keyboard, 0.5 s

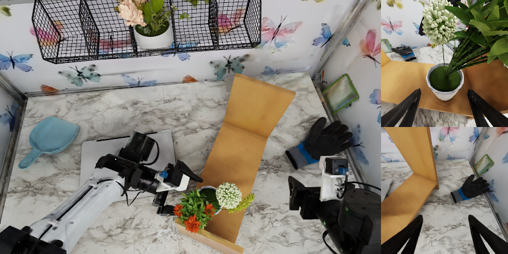R 289 582 164, -2 57 82, 100 0 3, 85. L 6 632 138, 92 27 -28, -29 0 -96, 87. Camera 767, 0 88 47, 100 0 0

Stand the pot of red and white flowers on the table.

R> x1 L> d23 f2 s9 e3 x1
